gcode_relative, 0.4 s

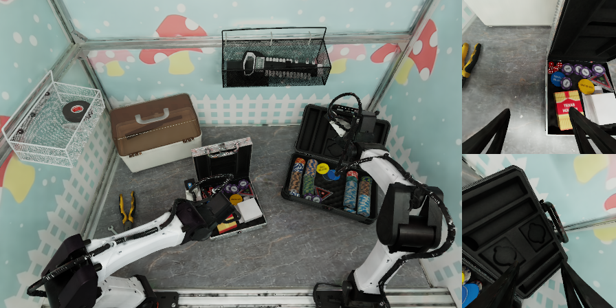R 527 -385 201, 83 -25 -49, 26 -61 75, 58. L 245 152 124, 63 18 -76, 30 -95 2, 83. Camera -126 41 883, 62 0 -78, 0 -100 -1

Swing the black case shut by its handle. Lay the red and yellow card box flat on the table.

T1 G91 G1 X37.4 Y-11.4 Z13.8 A-10.0 B6.4 C5.4 S57.0
T2 G91 G1 X10.4 Y-46.6 Z-7.0 A-3.3 B10.0 C2.3 S82.2
